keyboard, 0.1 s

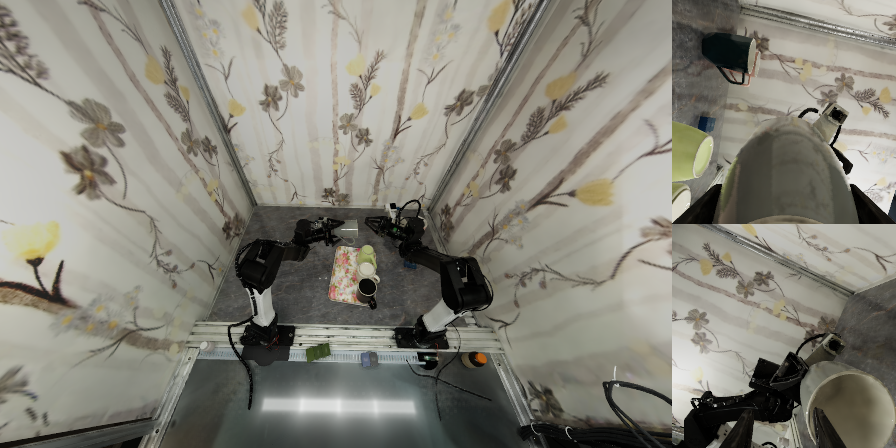R 148 601 533, -92 -8 39, 9 92 39, 39. L 39 672 541, 95 0 30, -6 -98 20, 76. Camera 877, 1 76 65, 100 -2 0

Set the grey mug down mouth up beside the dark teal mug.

L> x41
